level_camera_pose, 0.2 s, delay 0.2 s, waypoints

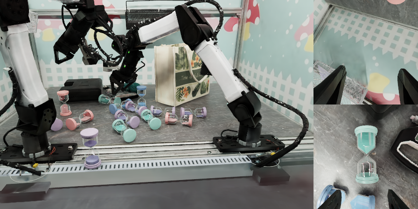R -163 267 918, -41 89 19, 46 2 89, 59. L -342 106 810, -64 69 34, -7 40 -92, 64. Camera 346, 0 34 94, 100 0 0
R459567479459589519546502589059 L414526452436569534493540408064

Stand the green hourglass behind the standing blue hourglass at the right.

R456567480457588521545501589059 L415526452436568535493540409064
